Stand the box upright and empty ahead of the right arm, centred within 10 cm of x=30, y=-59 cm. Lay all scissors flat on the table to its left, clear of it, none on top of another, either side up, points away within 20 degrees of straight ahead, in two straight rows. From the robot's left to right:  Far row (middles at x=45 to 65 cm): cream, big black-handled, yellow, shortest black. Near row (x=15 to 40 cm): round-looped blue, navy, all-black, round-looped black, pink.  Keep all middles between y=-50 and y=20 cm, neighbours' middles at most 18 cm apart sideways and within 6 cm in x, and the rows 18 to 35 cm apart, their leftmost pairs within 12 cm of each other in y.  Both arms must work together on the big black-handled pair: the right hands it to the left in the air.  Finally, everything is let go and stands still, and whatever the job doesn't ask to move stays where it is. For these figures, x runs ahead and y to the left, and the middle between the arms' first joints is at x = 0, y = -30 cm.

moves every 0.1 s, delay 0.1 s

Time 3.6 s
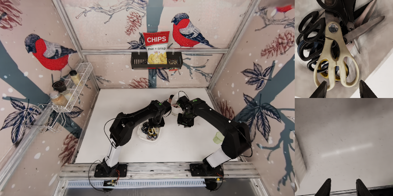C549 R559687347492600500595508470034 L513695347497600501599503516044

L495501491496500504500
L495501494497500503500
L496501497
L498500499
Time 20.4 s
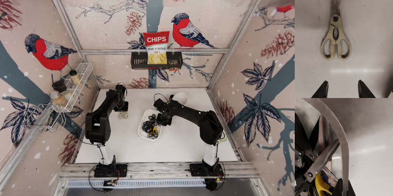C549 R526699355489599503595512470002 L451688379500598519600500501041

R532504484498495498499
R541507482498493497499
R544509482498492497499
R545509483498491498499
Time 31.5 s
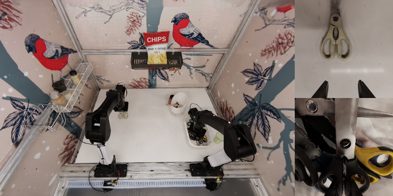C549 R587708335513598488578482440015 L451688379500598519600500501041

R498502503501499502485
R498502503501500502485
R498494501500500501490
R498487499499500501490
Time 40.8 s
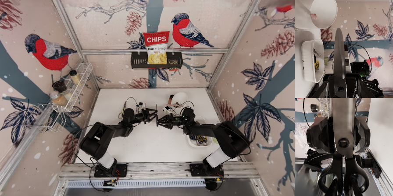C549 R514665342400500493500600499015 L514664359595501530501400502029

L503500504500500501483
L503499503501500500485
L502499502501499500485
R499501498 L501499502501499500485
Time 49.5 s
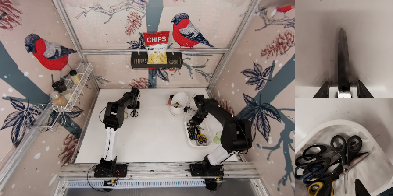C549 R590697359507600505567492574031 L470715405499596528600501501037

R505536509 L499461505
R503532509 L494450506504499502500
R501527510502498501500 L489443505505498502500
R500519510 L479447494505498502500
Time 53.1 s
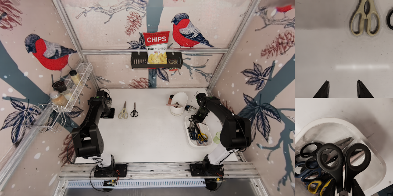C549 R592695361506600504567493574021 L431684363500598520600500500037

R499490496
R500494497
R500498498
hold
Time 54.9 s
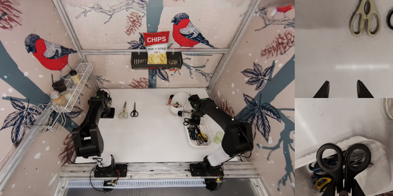C549 R579691354505600505533494594021 L430684363500598519600500500037

R480504479495473499490
R479505479495473499490
R479505478495473499490
R479506477494473499490
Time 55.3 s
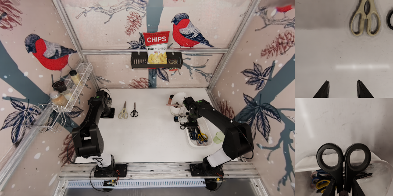C549 R571691350505600504506495600021 L430684363500598519600500500037

R479506477494473499490
R479507477494473499490
R480508477494473500490
R480509477494473500490
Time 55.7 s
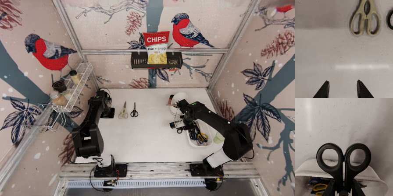C549 R563692345505600504479498598021 L430684363500598519600500500037

R480510477494474500490
R479510477494473500490
R479511478494473500490
R479512479494473500490
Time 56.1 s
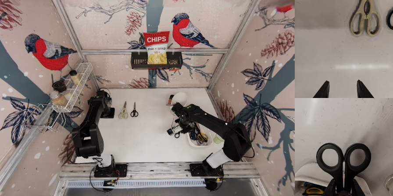C549 R556693340504600502454500589021 L431684363500598519600500500037

R479514480494473500490
R479516480494473500490
R478517480494473500490
R478517481494473500490
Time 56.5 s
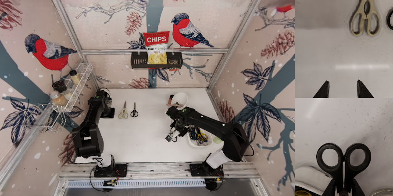C549 R549694335503600501432501573021 L431684363500598519600500500037

R478517481494473500490
R479519482494473500490
R479519483495473500490
R481523485495473500490
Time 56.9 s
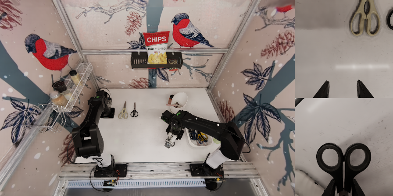C549 R541697330502600499415502552021 L431684363500598519600500500037

R484527486495473500490
R490531489495476500490
R495531491496480500490
R497529493496484500490
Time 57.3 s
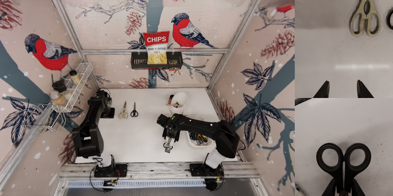C549 R536702327502600498405503530021 L431684363500598519600500500037

R498524495497488500490
R499521495497492500490
R500520494497494499490
R501520494496496499490
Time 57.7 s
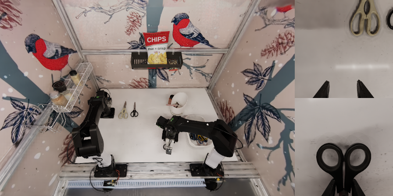C549 R535707327501600498402501521021 L431684363500598519600500500038

R502520493496497498490
R503519493496498498490
R504518493496498498490
R504515493496498498490
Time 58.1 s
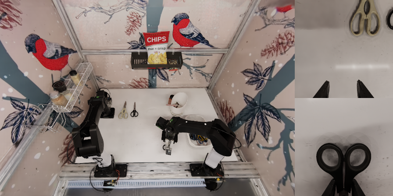C549 R535710327500600498402501519021 L431684363500598519600500500038

R504513493496498498490
R505512493496499498490
R505511492496499497490
R506511492496499497490
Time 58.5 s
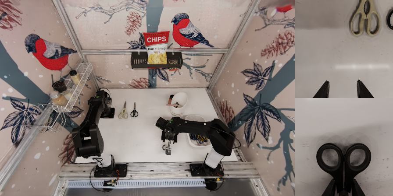C549 R534711327500600498402500519021 L431684363500598519600500500038

R506511492496499497490
R505510493496499497514
R502506496498499499512
R500502498499499500511
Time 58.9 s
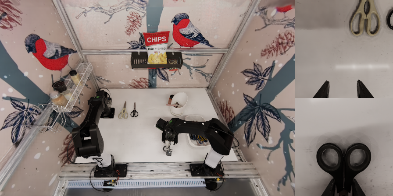C549 R536713326502600495402503518026 L431684363500598519600500500038

hold
hold
hold
hold
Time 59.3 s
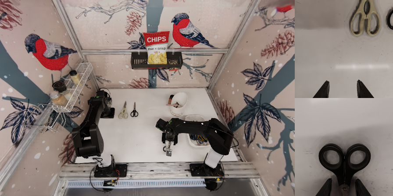C549 R536714325502600494402503517032 L431684363500598519600500500038

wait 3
R500496500
R500492500
R500485501500501500500
R500477501500502500500
R499469502502510500500
R499464502503517500500
R503464502504524500500
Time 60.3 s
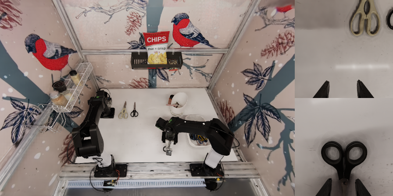C549 R535709326502600494402503520032 L431684363500598519600500500038

R507467502504527499500
R513471502504529498500
R516473504505530498500
R520476505505531498506
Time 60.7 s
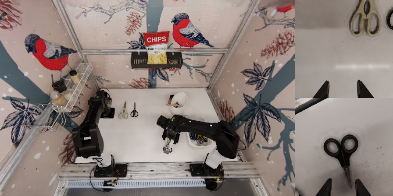C549 R536702325501600497409502541032 L431684363500598519600500500038

R522479507506531499506
R525484507505532499500
R528490506505532499500
R529494504504531498500
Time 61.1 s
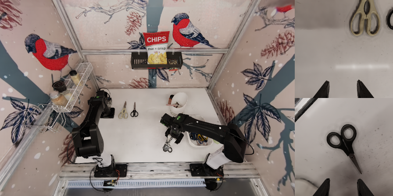C549 R541697326500600501423499564037 L431684363500598519600500500038

R529494505504531499500
R527493506505531500500
R527493506505531500500
R527494505505530500500
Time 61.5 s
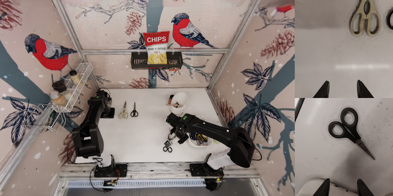C549 R549696327500600503443497582037 L431684363500598519600500500038

R527494505505530501500
R527495505505530501500
R526494506506530501500
R526494506506530501500
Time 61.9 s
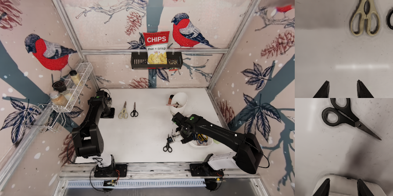C549 R556695328500600507467494594037 L431684363500598519600500500038

R526495506505530502500
R527495506505531502500
R526495506505530503500
R525495505505530503500
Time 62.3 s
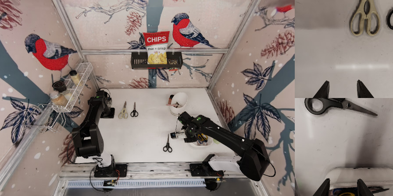C549 R564694329500599510494490599037 L431684363500598519600500500038

R525494505505529503500
R525494505505529503500
R525495505505529503500
R526496505505529503500
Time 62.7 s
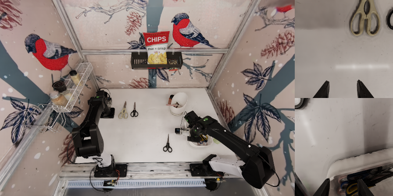C549 R571693330499599514521487597037 L431684363500598519600500500038

R525496505505529504500
R525495505505529504500
R524495505505529505500
R523495505505528506500
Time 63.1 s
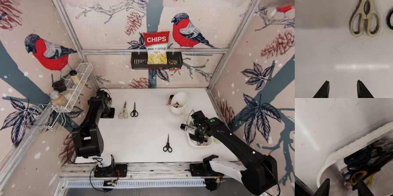C549 R579693330500599517547485587037 L431684363500598519600500500038

R522495505505528506500
R521495505505527507500
R520495506505527507500
R521496506506527507500
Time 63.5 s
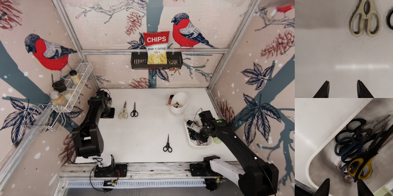C549 R587692331501598519570486570037 L431684363500598519600500500038

R520496507506527507500
R519499506506525507490
R516500508506523507490
R513501509507519506494
